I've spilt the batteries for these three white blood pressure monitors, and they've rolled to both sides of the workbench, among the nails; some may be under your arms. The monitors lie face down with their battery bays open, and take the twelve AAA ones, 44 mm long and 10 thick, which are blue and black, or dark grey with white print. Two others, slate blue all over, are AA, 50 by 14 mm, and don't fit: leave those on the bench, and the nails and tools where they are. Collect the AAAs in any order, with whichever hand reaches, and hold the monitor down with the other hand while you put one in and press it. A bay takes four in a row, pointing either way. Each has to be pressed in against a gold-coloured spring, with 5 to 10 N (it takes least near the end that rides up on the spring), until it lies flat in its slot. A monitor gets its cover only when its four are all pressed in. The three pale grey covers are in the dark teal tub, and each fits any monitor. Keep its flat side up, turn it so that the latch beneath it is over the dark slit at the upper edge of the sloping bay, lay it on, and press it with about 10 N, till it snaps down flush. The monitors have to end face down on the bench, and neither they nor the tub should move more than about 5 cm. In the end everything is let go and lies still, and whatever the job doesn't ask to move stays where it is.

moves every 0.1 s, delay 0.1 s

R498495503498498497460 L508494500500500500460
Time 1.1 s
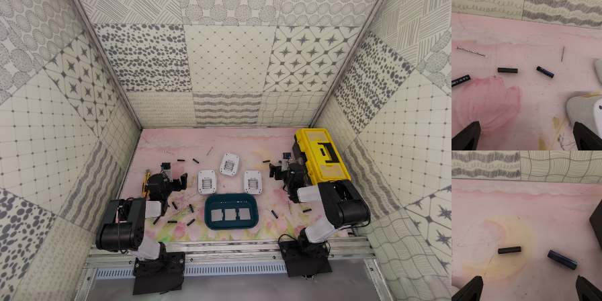C552 R576704386490543590599500511092 L442705369519543588598483487093

R497491507496495494460 L517489500500500500460
R494487513490486485460 L538483501497503498460
R490482519487478478473 L555476504495505495460
R487489519481467471482 L567476507489509492460
R487503513475460467495 L572479508484511489473
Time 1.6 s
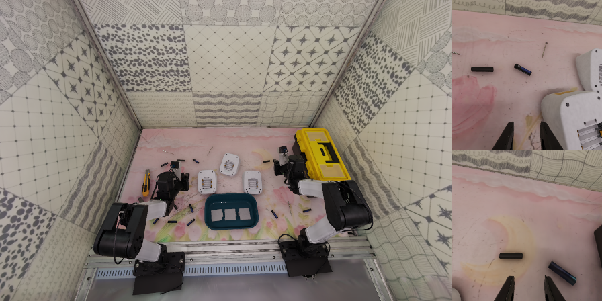C552 R574699392485551585596487524029 L457702369527546585596480480019

R486520505471452465500 L574488506476514488490
R485535497467445465500 L576498504471516487500
R485541490467439468500 L579510501465519487500
R486537487468436473500 L581515497462522486500
R489530485472436480500 L583515494460523486500
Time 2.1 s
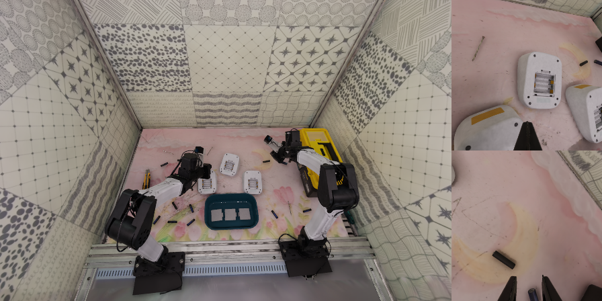C552 R569700404473580554556467576026 L488696376551559563586460468000

R491525484473437485500 L584511492460524486500
R494521481476443491500 L584510488461524487500
R495517480477448496500 L582509483461524488500
R497517472479464499500 L571509480463522490500
R498517468482478501500 L560508478464521492500
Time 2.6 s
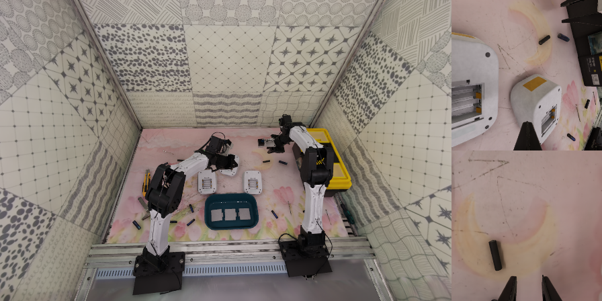C552 R566707411467593515489480597026 L522700380573566518568434468000

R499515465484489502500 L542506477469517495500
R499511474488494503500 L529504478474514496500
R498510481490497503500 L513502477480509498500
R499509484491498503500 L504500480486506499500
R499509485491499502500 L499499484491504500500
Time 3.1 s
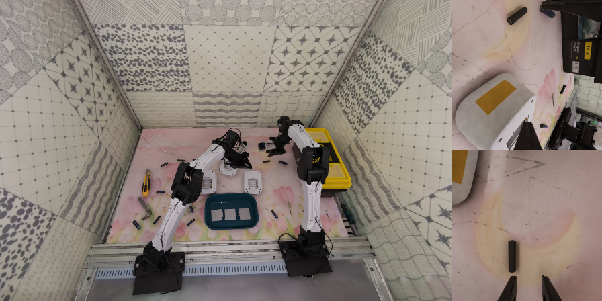C552 R566710406467594503475488596026 L538702378577562488559423478000

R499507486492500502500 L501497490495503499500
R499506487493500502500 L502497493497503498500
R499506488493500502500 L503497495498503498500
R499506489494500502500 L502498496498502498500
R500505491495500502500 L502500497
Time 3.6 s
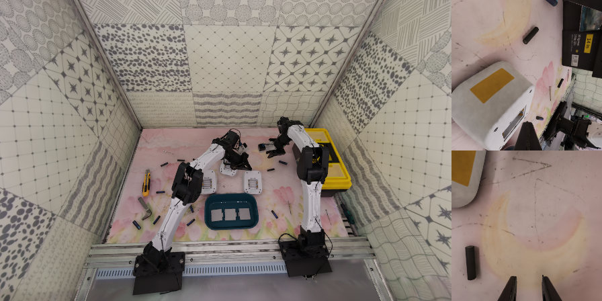C552 R566711405466594499475492596026 L538702375577562484559421481000

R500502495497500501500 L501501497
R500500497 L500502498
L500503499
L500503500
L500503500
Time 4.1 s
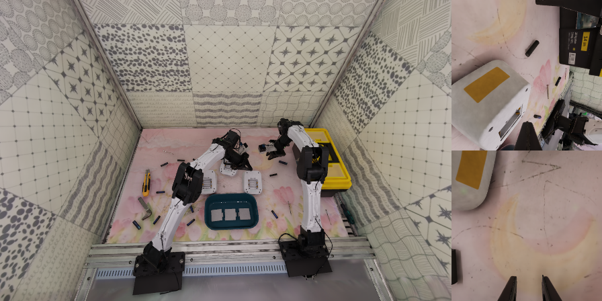C552 R566712403465593495475495597026 L538701375578560482558421481000

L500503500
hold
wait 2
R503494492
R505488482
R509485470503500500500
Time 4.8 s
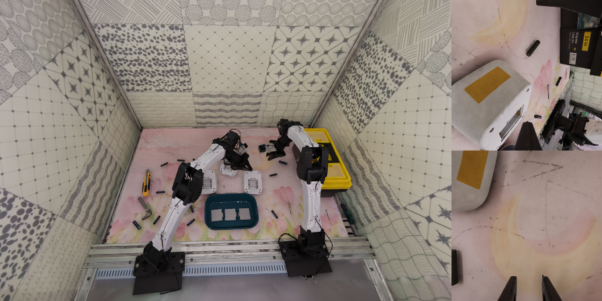C552 R566714401465593493475498597026 L538702375578561482558421481000

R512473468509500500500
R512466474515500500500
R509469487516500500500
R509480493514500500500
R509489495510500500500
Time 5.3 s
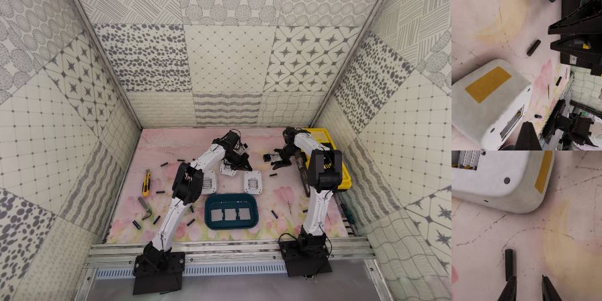C552 R570710385465593494475497597026 L538702374577561482558421481000

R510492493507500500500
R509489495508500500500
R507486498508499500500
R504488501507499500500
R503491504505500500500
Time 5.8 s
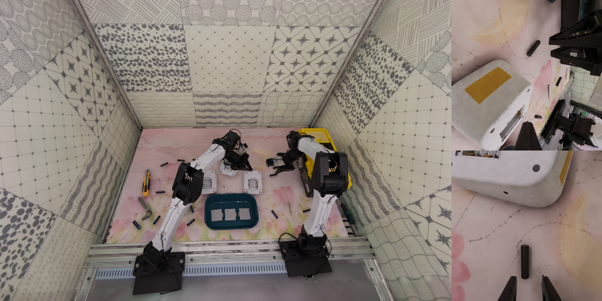C552 R573712380465593495475495597026 L538702375578561482558421481000

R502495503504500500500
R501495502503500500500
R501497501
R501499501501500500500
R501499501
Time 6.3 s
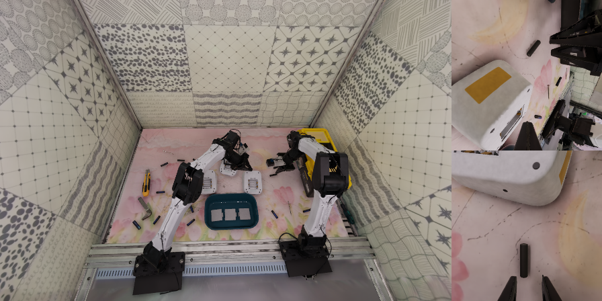C552 R573712380465594496474494597026 L538702375578561482558421481000

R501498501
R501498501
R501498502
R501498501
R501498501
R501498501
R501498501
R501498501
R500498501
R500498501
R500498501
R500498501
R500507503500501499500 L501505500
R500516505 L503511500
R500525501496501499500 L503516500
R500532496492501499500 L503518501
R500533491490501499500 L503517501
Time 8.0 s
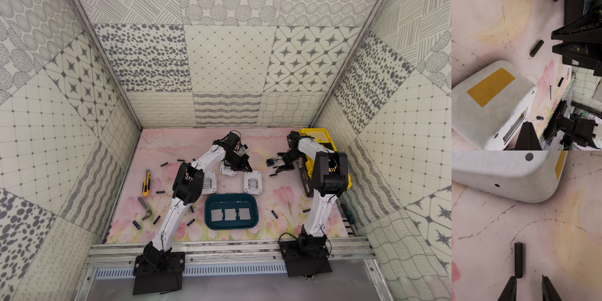C552 R574715382465594497475494596026 L538705374577561482558421481000

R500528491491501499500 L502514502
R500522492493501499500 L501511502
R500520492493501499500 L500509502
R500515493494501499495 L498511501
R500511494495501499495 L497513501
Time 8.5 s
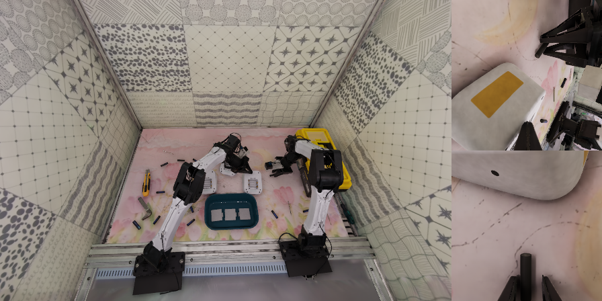C552 R574722380465593490475500597025 L539708374578559481556420481000

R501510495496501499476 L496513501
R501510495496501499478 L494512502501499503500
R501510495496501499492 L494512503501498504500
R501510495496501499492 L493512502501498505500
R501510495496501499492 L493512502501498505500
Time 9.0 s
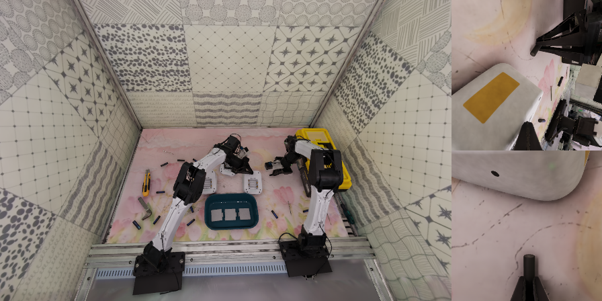C552 R573722380464593490475501597009 L540708373580556480553417481000

R501500498499501499492 L493512503501498506500
R501489502503500499492 L493512503501498506500
R497475499503500498492 L493511502501498506500
R494461497503500498492 L493511502501498506500
R481442487503500498492 L494511502501498506500
R469425481504500499492 L495511501500499505500
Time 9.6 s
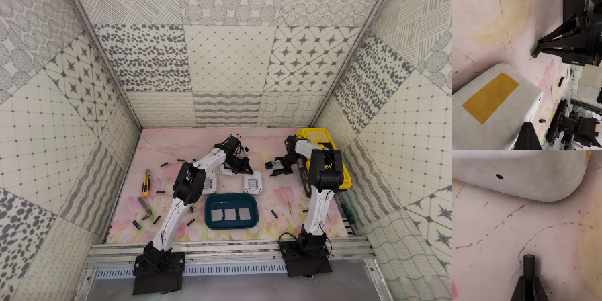C552 R573720379464593489476502597009 L540708373580557481553418480000

R452428471507502498492 L495511501499499504500
R443441461507505497492 L495511501499499504500
R444470457512515492492 L495511501499499504500
R449492463519524488492 L495511501499499505500
R462500479523528489492 L495510501499498504500
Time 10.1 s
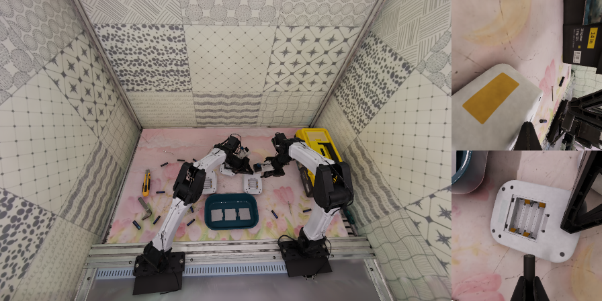C552 R553703363470595495476498597009 L540708373580557481553418479000

R470496498526528492492 L495510501499498504500
R483494515522523496492 L495510501499498504500
R493496520515517498492 L495510501498498504500
R498496519510511499492 L495510501498498504500
R498497514507506499492 L495510501498498504500
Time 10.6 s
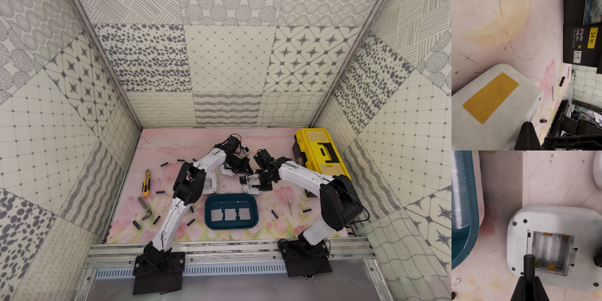C552 R545707355483598514496485599009 L540708373580557481554418478000

R498497510505503500492 L495510501498498504500
R497495508505502500492 L495510501498498504500
R496492507505501501492 L495510501498498504500
R496492507506501501492 L495510501498498504500
R495492507506500501492 L495510501498498504500
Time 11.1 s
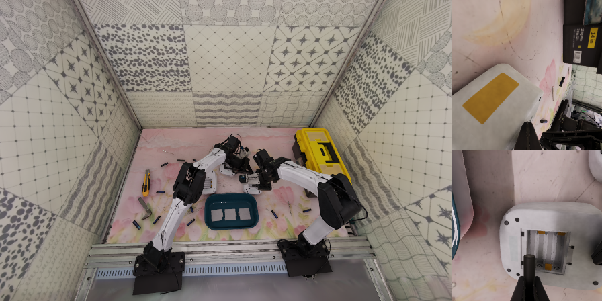C552 R545709356485598515500485599009 L540708373580557481554418478000

R495492507505500501492 L495510501498498504500
R496492506505500501492 L495510501498498504500
R497493505504500502492 L495510501498498504500
R498493504503500502492 L495510501498498504500
R498494503 L495510501498498504500
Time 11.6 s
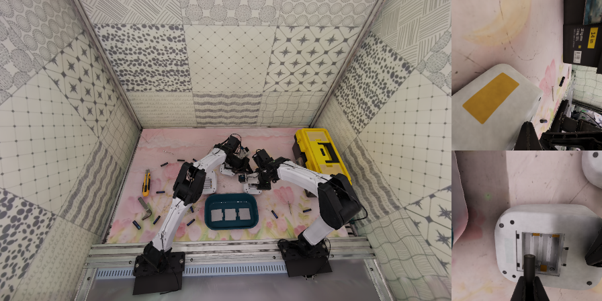C552 R545708358485597518500482598009 L540708373580557481554418478000

R499495501 L495510501498498504500
R500496501 L495510501498498504500
R500498500 L495510501498498504500
L495510501498498504500
L495510501498498504500
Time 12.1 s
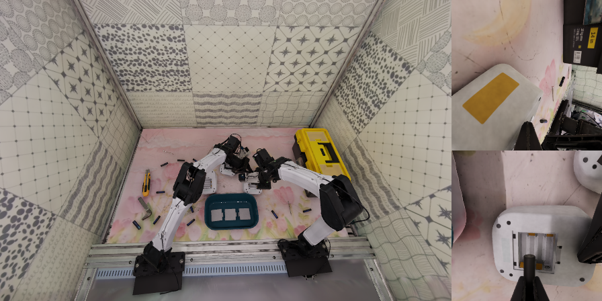C552 R544707358484597520500480598009 L540708373580557481554418478000

L495510501498498504500
R499508500497502500492 L495510501498498504500
R498515500496504500492 L495510501498498504500
R497520500494505500492 L495510501498498504500
R496524499493506500492 L495510501498498504500
R497524498493505500492 L495510501498498504500
R497520498494504499492 L495510501498498504500
R498518497494502499492 L495510501498498504500
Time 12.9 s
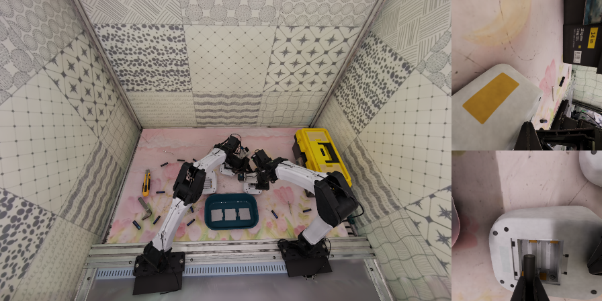C552 R544711359485597517505483598009 L540708373580557481554418478000

R499516496494501499492 L495510501498498504500
R499512497496500499492 L495510501498498504500
R499509497497500500492 L495510501498498504500
R498508498497500500492 L495510501498498504500
R496509497497500501492 L495510501498498504500
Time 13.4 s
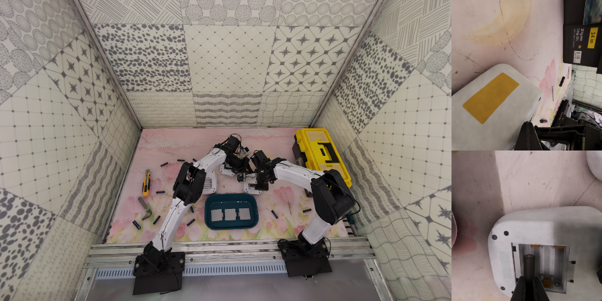C552 R544713358486598516506485599009 L540708373580557481554418478000

R494509497496500502492 L495510501498498504500
R493508497496500503492 L495510501498498504500
R494507497497500502492 L495510501498498504500
R496506498497500502492 L495510501498498504500
R497506498 L495510501498498504500
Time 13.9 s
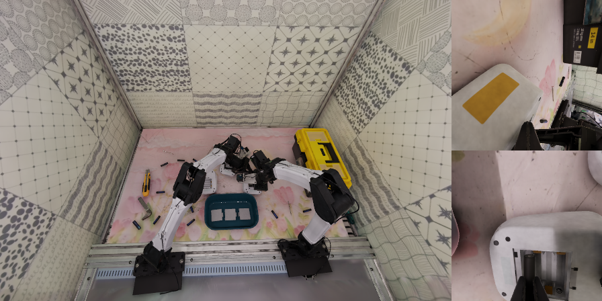C552 R542714358484598514506487599009 L540708373580557481554418478000

R498506498 L495510501498498504500
R499506498 L495510501498498504500
R499505499 L495510501498498504500
R499503499 L495510501498498504500
R499502500 L495510501498498504500
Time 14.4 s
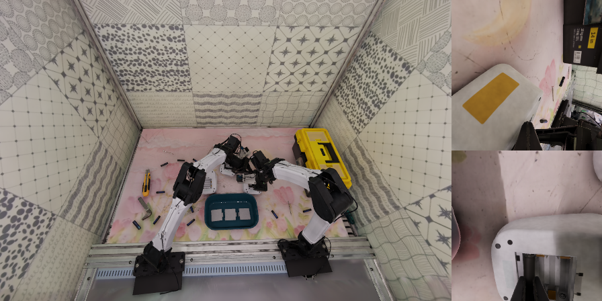C552 R542715358483598512506489599009 L540708373580557481554418478000

L495510501498498504500
L495510501498498504500
L495510501498498504500
L495510501498498504500
L495510501498498504500
L495511501498498504500
L495510501498498504500
L495510501498498504500
L495510501498498504500
R499499500501499500514 L495510501498498504500
R498499500501499500509 L495510501498498504500
R499499500501499500507 L495510501498498504500
L495510501498498504500
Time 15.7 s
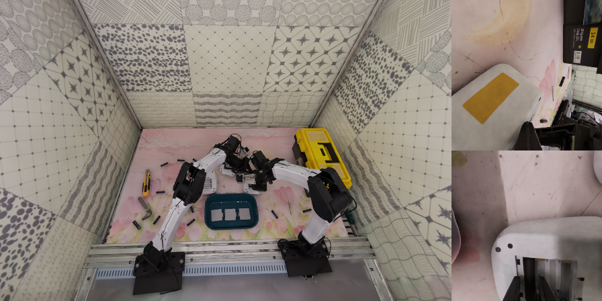C552 R541715358482598512507489599019 L540708373580557481554418478000

R503500499 L495510501498498504500
R503500499 L495510501498498504500
R503500499 L495510501498498504500
R502488502504500500500 L495510501498498504500
R501476505507500502500 L495510501498498504500
R502476505507501502500 L495510501498498504500
R503479504506501501500 L495510501498498504500
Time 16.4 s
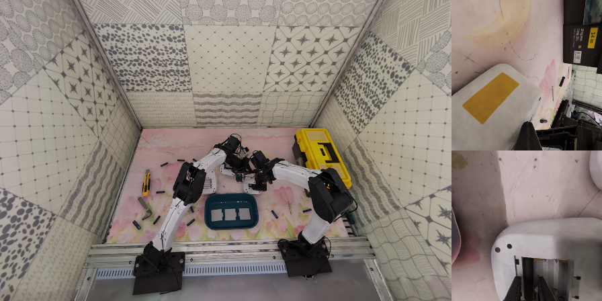C552 R541714358481597514506487599018 L540708373580557481554418478000

R504489502504501499500 L495510501498498504500
R504496501501500498500 L495510501498498504500
R503501500500500498489 L495510501498498504500
R503505498498500498489 L495510501498498504500
R503509498497500497500 L495510501498498504500
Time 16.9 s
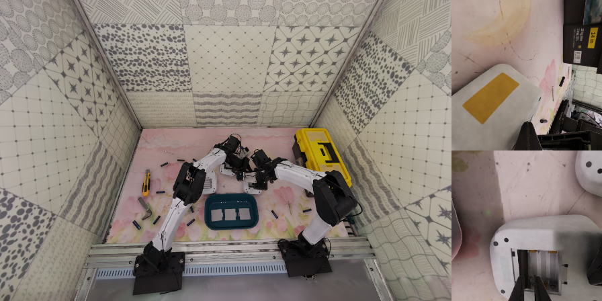C552 R541711359481597517507485599008 L540708373580557481554418478000

R504514497496500496500 L495510501498498504500
R505519495494500495500 L495510501498498504500
R505522494493500495500 L495510501498498504500
R506522494493500495500 L495510501498498504500
R506525492493500495500 L495510501498498504500
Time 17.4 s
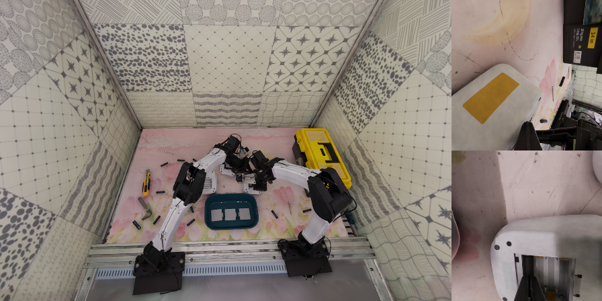C552 R542715358484598512506489599004 L540708373580557481554418478000

R507524490493500495500 L495510501498498504500
R508527489493500495500 L495510501498498504500
R508528489492500495500 L495510501498498504500
R509530488492500495500 L495510501498498504500
R506515493497500497500 L495510501498498504500
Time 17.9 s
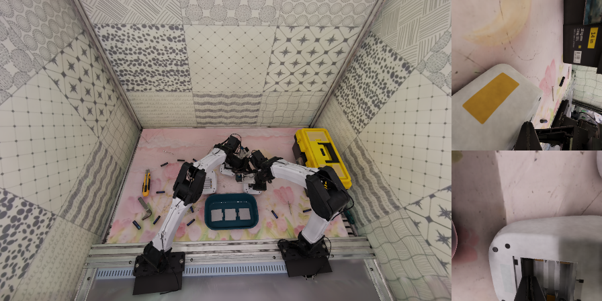C552 R542716358485598510506490599004 L540708373580557481554418478000

R504501497502500500500 L495510501498498504500
R504502497 L495510501498498504500
R504503497 L495510501498498504500
R504503497 L495510501498498504500
R504503497 L495510501498498504500
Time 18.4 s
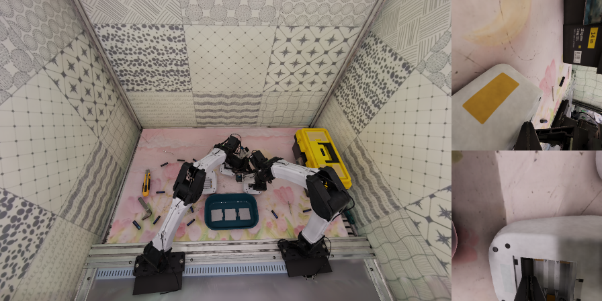C552 R542716358485598511506490599004 L540708373580557481554418478000

R504503497 L495510501498498504500
R504503497 L495510501498498504500
R503503497 L495510501498498504500
R503503497 L495510501498498504500
R503503497 L495510501498498504500
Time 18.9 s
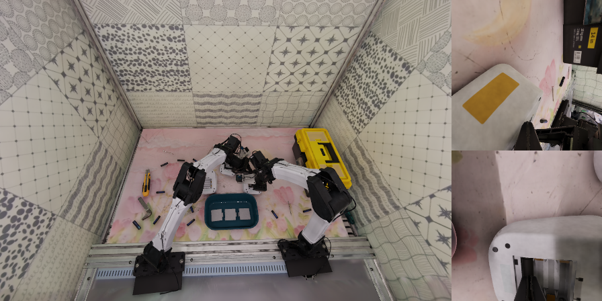C552 R542716358484598513506488599004 L540708373580557481554418478000

R503503497 L495510501498498504500
R503503497 L495510501498498504500
R503503497 L495510501498498504500
R503503497 L495510501498498504500
R502502497 L495511501498498504500
R502502498 L495510501498498504500
R502502498 L495510501498498504500
R502502498 L495510501498498504500
R502502498 L495510501498498504500
R502502498 L495510501498498504500
R502502498 L495510501498498504500
R502502498 L495510501498498504500
R502502498 L495510501498498504500
R502502498 L495510501498498504500
R502502498 L495510501498498504500
R501494496 L495510501498498504500
R501487494 L495510501498498504500
R507481486497507500500 L495510501498498504500
R513475477496513501500 L495510501498498504500
R526470458494534503522 L495510501498498504500
R532465449496552505522 L495510501498498504500
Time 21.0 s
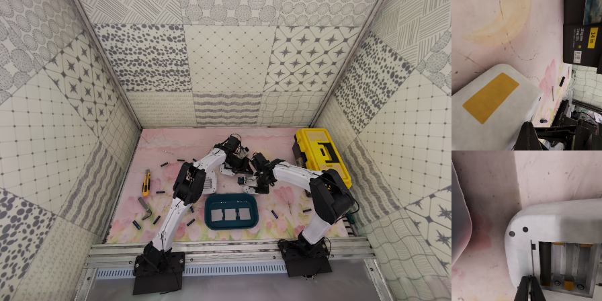C552 R546715352490599508512493599009 L540708373580557481554418478000

R536472445497566506512 L495510501498498504500
R536483446497573506500 L495510501498498504500
R530494458498562506500 L495511501498498504500
R523498469499550505500 L495510501498498504500
R509499488502532506500 L495510501498498504500
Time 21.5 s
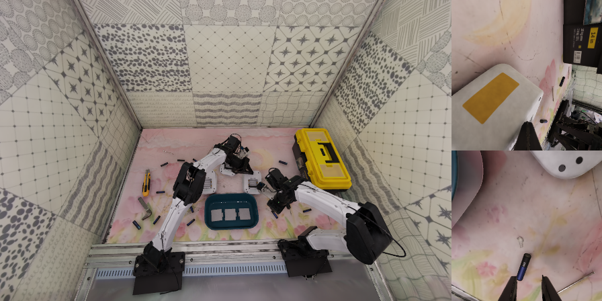C552 R563711327496600505572499569025 L540708373580557481554418478000

R499500502504520506500 L495510501498498504500
R493500510506511506500 L495510501498498504500
R490499514507507506500 L495510501498498504500
R489496516508505506500 L495510501498498504500
R488493517508504507500 L495510501498498504500
